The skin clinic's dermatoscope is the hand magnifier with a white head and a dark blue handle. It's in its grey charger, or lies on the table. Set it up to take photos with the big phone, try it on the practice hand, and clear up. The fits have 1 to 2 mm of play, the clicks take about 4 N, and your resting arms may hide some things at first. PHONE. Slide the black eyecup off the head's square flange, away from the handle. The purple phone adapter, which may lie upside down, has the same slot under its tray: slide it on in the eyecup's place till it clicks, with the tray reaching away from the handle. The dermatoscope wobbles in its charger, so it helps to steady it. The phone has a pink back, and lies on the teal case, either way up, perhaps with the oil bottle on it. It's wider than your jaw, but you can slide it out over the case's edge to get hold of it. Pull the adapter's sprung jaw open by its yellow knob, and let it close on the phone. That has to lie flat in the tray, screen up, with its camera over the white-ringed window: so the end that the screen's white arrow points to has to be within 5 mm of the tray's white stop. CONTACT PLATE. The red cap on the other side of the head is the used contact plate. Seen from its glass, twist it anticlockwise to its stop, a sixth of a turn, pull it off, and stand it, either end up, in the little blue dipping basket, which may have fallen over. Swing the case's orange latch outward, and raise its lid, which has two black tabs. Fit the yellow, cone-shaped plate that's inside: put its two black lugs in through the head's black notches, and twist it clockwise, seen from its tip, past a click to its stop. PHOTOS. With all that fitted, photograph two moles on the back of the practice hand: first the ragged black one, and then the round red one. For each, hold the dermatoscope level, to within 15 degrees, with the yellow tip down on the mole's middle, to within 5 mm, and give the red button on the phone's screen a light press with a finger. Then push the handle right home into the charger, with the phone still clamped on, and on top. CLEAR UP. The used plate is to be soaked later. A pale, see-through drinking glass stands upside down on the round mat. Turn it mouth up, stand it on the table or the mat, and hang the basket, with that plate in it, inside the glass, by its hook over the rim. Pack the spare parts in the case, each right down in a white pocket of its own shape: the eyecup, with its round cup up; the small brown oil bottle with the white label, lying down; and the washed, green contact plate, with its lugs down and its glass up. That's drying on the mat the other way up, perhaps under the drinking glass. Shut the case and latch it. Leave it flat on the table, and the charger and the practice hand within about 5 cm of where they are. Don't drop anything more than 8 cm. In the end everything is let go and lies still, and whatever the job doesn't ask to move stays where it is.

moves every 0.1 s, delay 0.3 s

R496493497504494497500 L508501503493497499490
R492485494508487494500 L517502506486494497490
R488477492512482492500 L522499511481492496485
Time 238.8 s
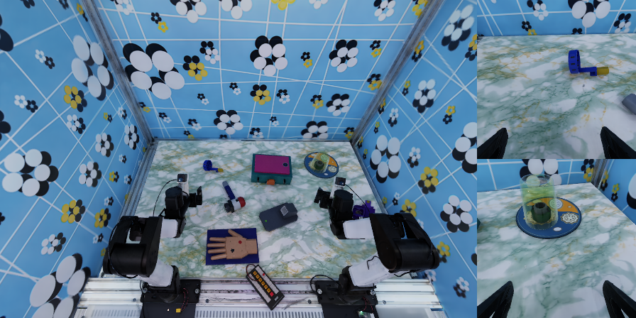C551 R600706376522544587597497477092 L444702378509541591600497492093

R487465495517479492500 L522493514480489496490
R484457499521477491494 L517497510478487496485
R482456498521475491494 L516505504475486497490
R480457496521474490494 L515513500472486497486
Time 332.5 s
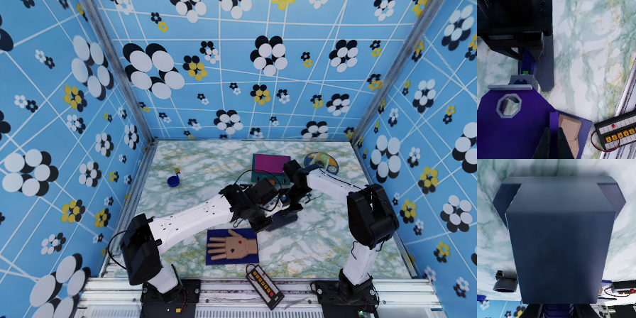C551 R540709351461590484538500408025 L522681330542590515536499407008

L484500492
L488503493
L494505496
L497506497
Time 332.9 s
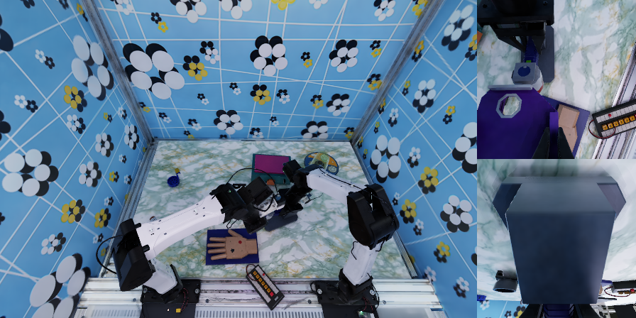C551 R540709351461590484538500408025 L517677328541590516537500407008

L499506498
L501507499
L504509500
L505509500
L505507500
L504503501
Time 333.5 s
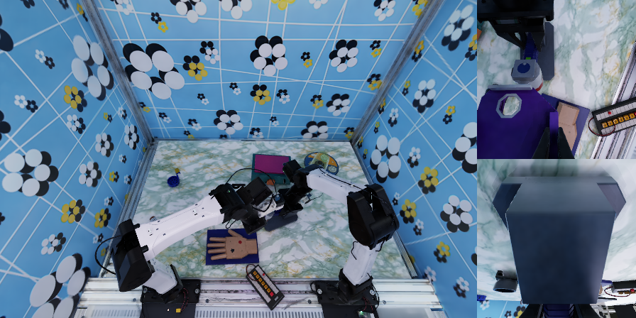C551 R540709351461590484538500408025 L517678328541590515537499407008

L503501501
L503501501
L503501501
L503501500
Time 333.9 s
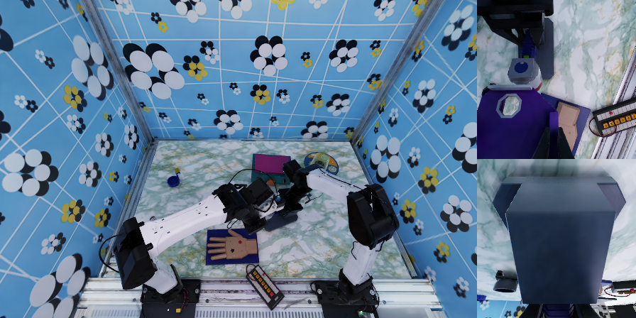C551 R540709351461590484538500408025 L517680328539591514537499407008

L503501500
L502501500
hold
hold
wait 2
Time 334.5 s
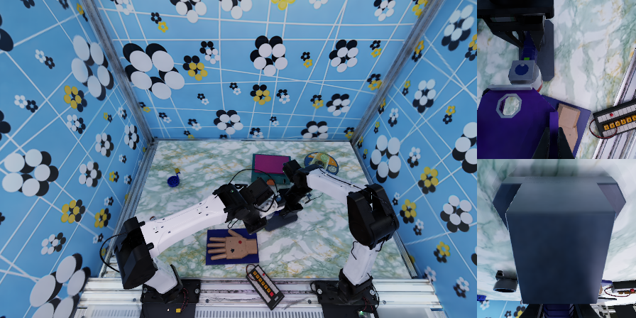C551 R540709351461590484538500408025 L518680328540591515537499407008

hold
L502503500
L505505500
L507507501500500499492
L509507501
L509506501
L509507500
L507506500
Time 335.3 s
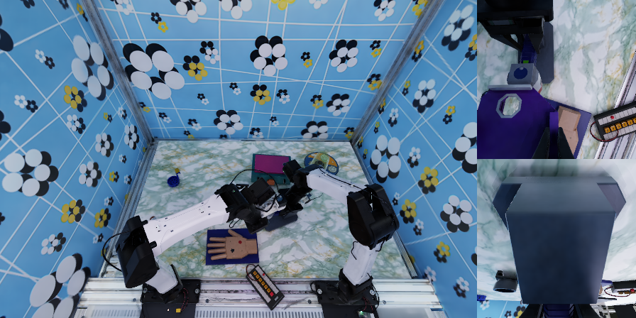C551 R540709351461590484538500408025 L519681329540590515536499407008

L504503499
L503500499
L501501499
L501504499
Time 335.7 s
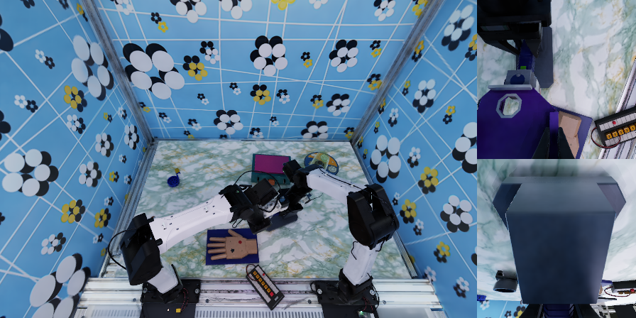C551 R540709351461590484538500408025 L521683329540590514535499406008

L501504499
L501504499
L502504500
L503505500
L504505501
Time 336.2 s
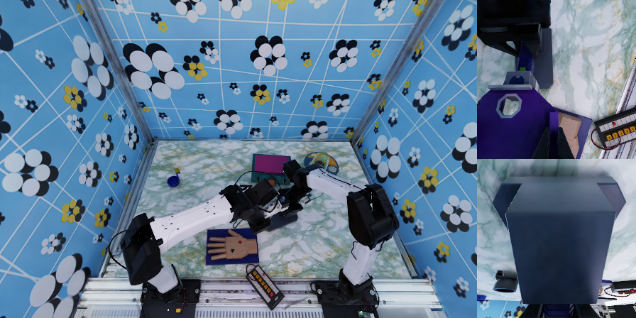C551 R540709351461590484538500408025 L522683329541590514535499406008

L505505501
L503504501
L502504501
L501503501
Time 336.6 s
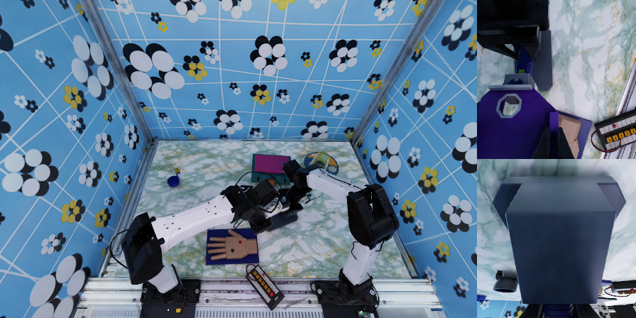C551 R540709351461590484538500408025 L523683330541590514535499406008

L501503500
L501503500
L501503500
L500503500
L500502500
L499502500
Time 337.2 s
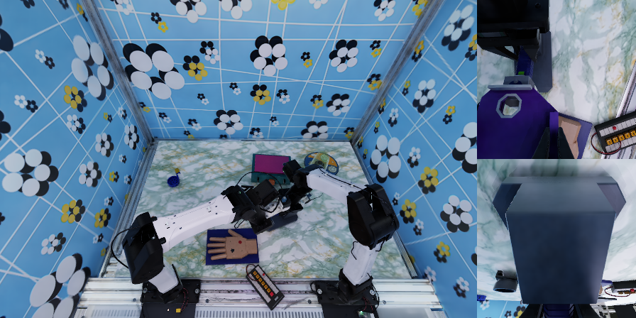C551 R540709351461590484538500408025 L523684330542590514535498406008

L499502500
L499502500
L499502500
L499502500
